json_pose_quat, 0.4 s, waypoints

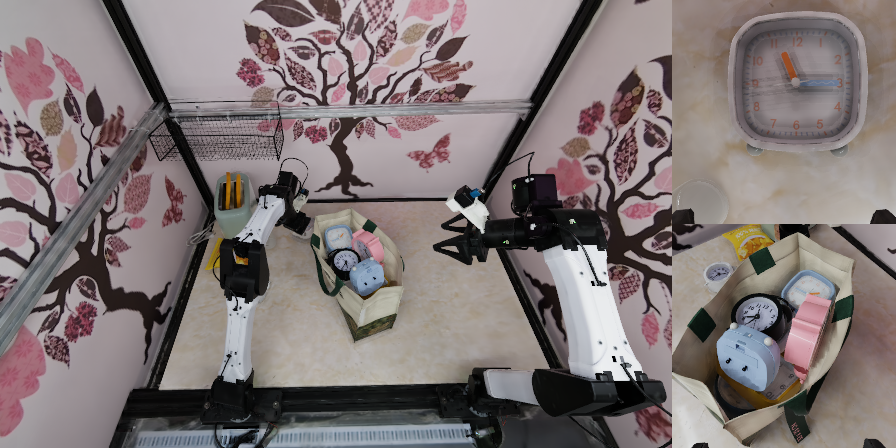R 267 -187 379, 38 73 -57, 86 -51 -7, 70. L 538 205 105, 34 -3 -94, -45 -88 -13, 80. Camera -116 60 891, 64 -1 -77, -2 -100 -1
{"right": {"position": [0.267, -0.187, 0.379], "rotation": [0.256, -0.779, -0.425, -0.384], "gripper": 0.070}, "left": {"position": [0.538, 0.205, 0.105], "rotation": [0.026, -0.955, 0.242, -0.171], "gripper": 0.080}}

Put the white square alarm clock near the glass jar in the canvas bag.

{"right": {"rotation": [0.257, -0.779, -0.426, -0.383]}, "left": {"position": [0.539, 0.204, 0.064], "rotation": [0.027, -0.955, 0.241, -0.170]}}
